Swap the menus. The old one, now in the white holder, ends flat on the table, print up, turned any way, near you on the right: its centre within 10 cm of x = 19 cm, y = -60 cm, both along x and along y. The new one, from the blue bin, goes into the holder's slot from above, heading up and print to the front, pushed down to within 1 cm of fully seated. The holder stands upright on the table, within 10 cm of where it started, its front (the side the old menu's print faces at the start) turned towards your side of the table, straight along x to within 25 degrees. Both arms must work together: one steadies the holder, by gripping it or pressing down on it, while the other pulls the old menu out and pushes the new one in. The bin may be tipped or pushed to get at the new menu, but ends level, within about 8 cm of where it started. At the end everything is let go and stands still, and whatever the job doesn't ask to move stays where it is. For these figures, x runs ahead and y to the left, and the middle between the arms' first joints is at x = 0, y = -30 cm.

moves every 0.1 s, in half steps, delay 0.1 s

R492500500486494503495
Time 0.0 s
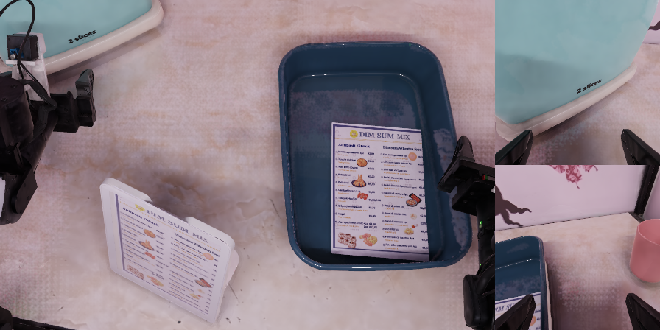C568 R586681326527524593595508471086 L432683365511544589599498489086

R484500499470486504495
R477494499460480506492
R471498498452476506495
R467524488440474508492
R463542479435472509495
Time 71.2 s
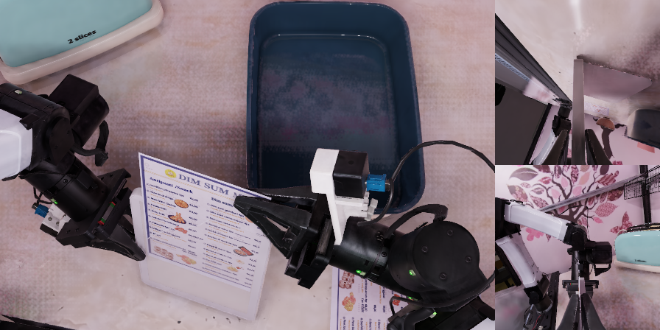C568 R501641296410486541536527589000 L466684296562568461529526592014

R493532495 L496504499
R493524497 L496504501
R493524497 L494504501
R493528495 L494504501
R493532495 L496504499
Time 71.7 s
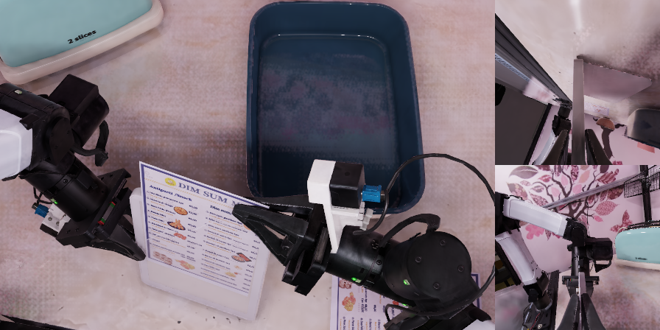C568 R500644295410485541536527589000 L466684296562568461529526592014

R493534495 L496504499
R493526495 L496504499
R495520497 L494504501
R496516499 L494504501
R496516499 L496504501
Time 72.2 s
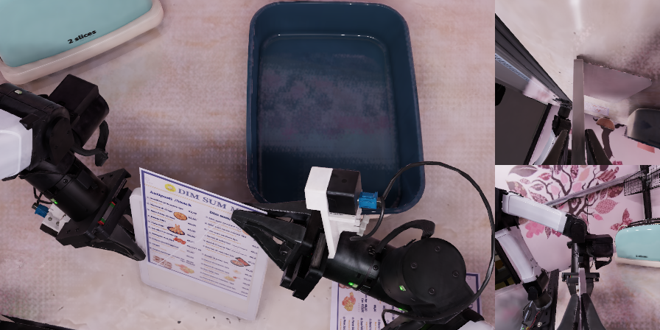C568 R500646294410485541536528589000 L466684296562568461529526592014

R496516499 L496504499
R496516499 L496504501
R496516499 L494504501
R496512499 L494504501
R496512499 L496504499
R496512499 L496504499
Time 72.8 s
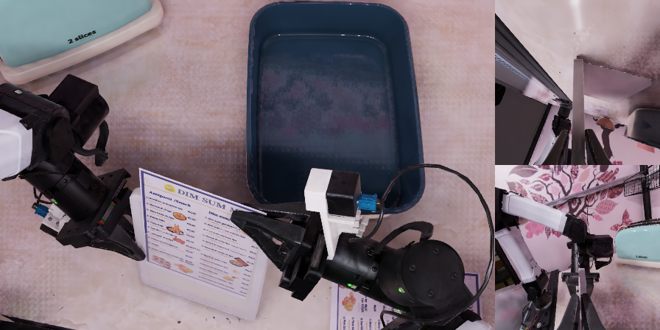C568 R500646294410484542537527589000 L466684296562568461529526592014

R498514498 L496504499
R498514500 L494504501
R500514500494500491509 L494504501
R502512500489500486500 L494504501
R503518495484496473500 L496504499
R505522495482492463500 L496504499
R505524495481488457500 L496504501
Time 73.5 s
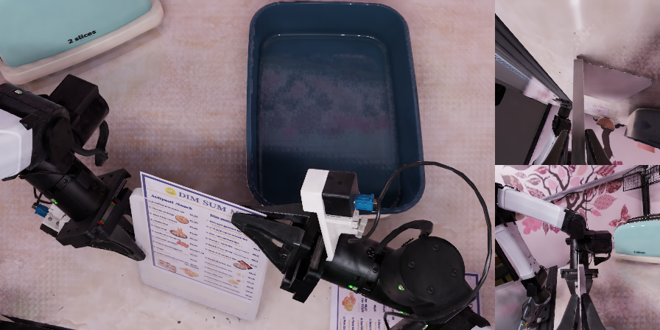C568 R500647294410489542538527588001 L466684296562568461529526592014

R507524493481484455500 L494504501
R508526488478482453500 L494504501
R510524488478484453500 L496504501
R514520487481486457500 L496504501
R514518487482488461500 L496504501
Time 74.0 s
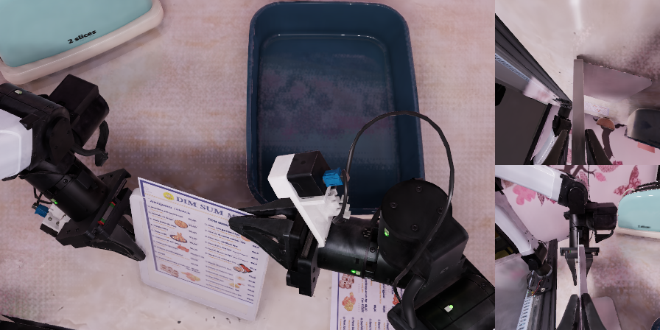C568 R500649293408520533538525589001 L466684296562568461529526592014

R514516487484490473500 L496504501
R512512489489494484500 L496504501
R513508491493498493500 L494504501
R511506492493498495500 L494504501
R511506494493500495500 L496504501
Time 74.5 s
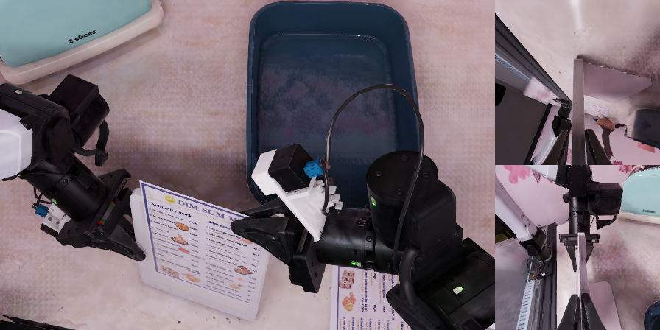C568 R501650293410532529537524590001 L466684296562568461529526592014

R511506494491500496500 L496504501
R509506494491500498500 L494504501
R507504494494500499500 L494504501
R505502495 L494504501
R504502497 L494504499
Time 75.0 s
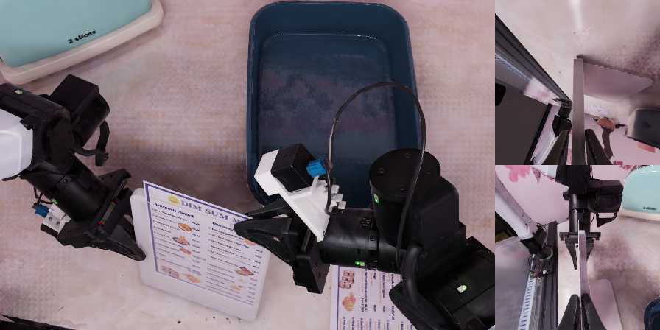C568 R502650292410534528537525590001 L467684296562568461529526592014

L494504501
L494504501
L494504501
R500500500498500500514 L494504501
R500498500498500500509 L494504501
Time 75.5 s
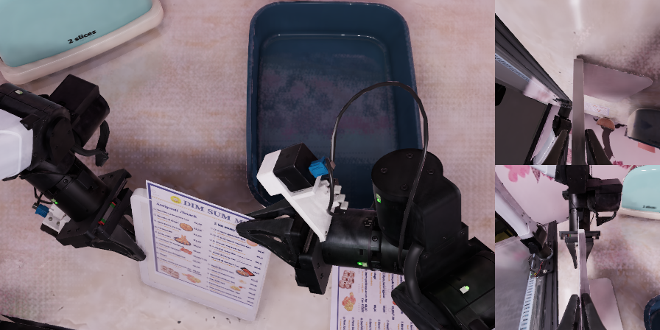C568 R503650292410534528537525589004 L467684296562568461529526592014

R498496500500500500508 L494504501
R498494502 L494504501
R498492502 L494504501
R499496504 L494504501
R499496504 L494504501
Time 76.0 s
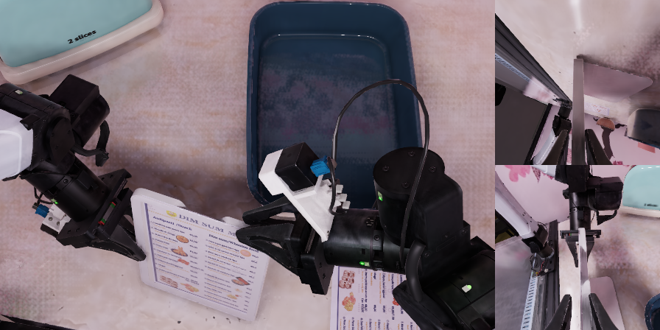C568 R503650292410535527537527589014 L467684296562568461529526592014

R499496504 L494504501
R499496504 L494504501
R499496504 L494504501
R499496504 L494504501
R499496504 L494504501
R499496504 L494504501
R499496504 L494504501
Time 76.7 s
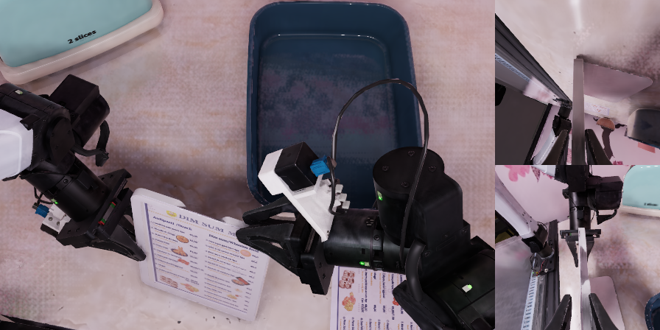C568 R503650292410535527537527589014 L467684296562568461529526592014

R499496504 L494504501
R499496504 L494504501
R499496504 L494504501
R499496504 L494504501
R499496504 L494504501
R499496504 L494504501
R499496504 L494504501
R498496502 L494504501
R498496502 L494504501
R498496502 L494504501
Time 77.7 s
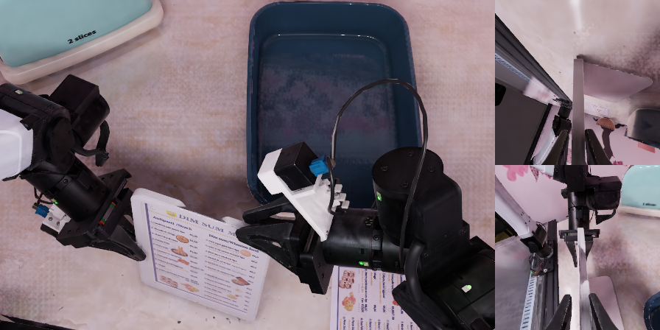C568 R503650292411535528538526589014 L467684296562568461529526592014

R498496502 L494504501
R498496500 L494504501
R500496500 L494504501
R500496500 L494504501
R500496500 L494504501
R492496502500498498486 L494504501
R486496503499498496486 L494504501
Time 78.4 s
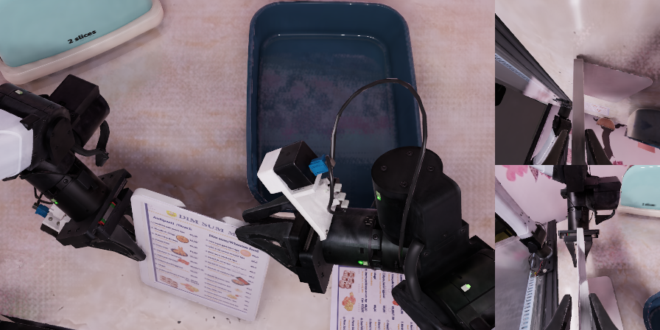C568 R503650292411535528538526589014 L467684296562568461529526592014

R482496504 L494504501
R484498503499498496500 L494504501
R488502502 L494504501
R492508502 L494504501
R496506499 L494504501
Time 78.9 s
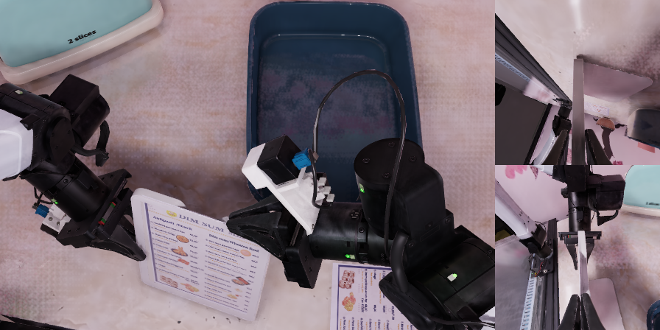C568 R500650293411537526537526589000 L467684296562568461529526592014

R498506498 L494504501
R498506498 L494504501
R500506498 L494504501
R500506498 L494504501
R500506498 L494504501
R500506498 L494504501
R500506498 L494504501
R502506498 L494504501
R502506498 L494504501
R502506498 L494504499
R502506498 L494504501
R502506498 L494504501
R502506498 L494504501
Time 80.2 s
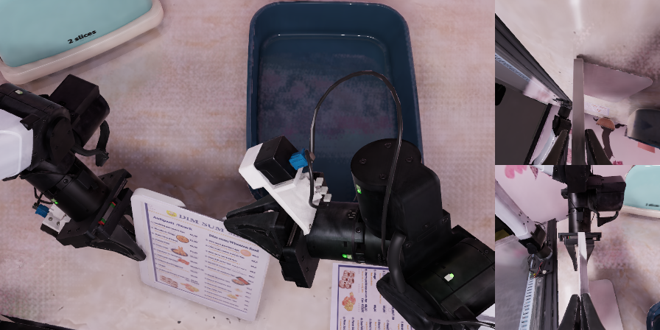C568 R500650293411537526537525589000 L467684296562568461529526592014

R502506498 L494504501
R502506498 L494504501
R502506498 L494504501
R502506498 L494504501
R502506498 L494504501
R502506498 L494504501
R502506498 L494504499
R502506498 L494504501
R502504498 L494504501
R502506498 L494504501
R502504498 L494504501
R511484502 L494504501
R520464506497502496500 L494504499
R542460524493514493514 L494504501501502504514
R559460541492524489509 L494504501501502504513
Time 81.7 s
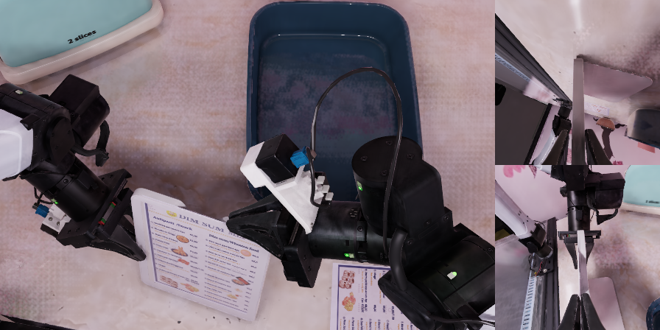C568 R500650293411539526538527589000 L467684296562568461529526592014

R552458543498522492506 L494504501501502504511
R553454550504526491505 L500494498500502498522
R557456558506530491507 L504488497499500494522
R546458554509526492505 L504488497499500494512
R552460563506530491509 L489482504
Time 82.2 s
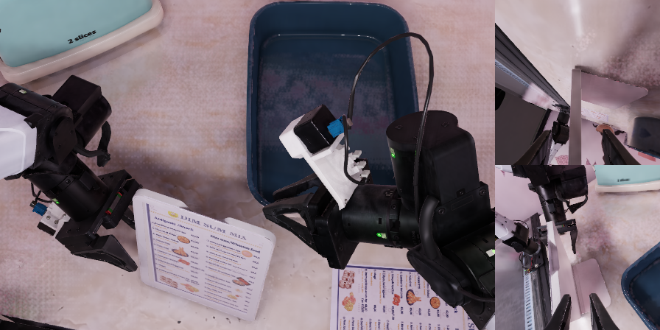C568 R513650298422552534555533576016 L465686296558571461529527592048

R556462566504532489508 L476476511
R547462560507526493500 L476476511
R554464565508530490508 L474476511
R559468568506532489508 L469478508500506498500
R550466565508528490500 L471482508
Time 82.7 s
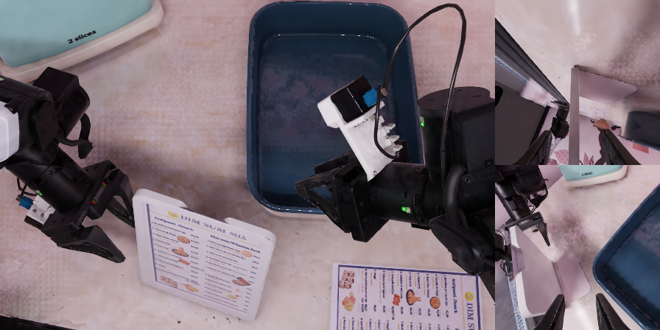C568 R522650304433561542569533564027 L461684299561570462527526593048

R558468572508532488507 L469482508498506500500
R559476572506532489507 L467482507498508500500
R555474568506530491500 L467484507498506500500
R562478573506532489506 L478488500498506500500
R562482575508532488506 L489490494498508500500
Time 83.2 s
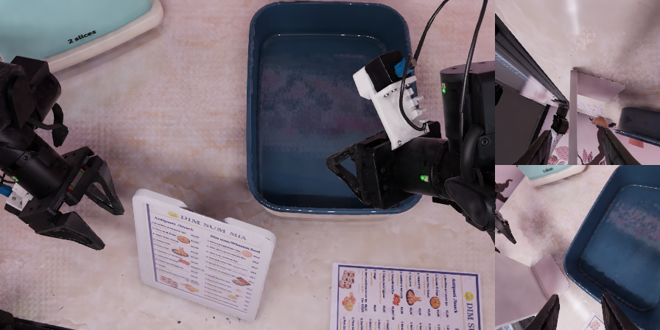C568 R532653312447571547583529548038 L455681302561570463527526593048

R561482577508532488500 L497492495498506500500
R563490581508532488505 L497494496
R564492583510532488500 L500494498
R569496586510532488500 L500496498
R569498588509532486500 L500496498
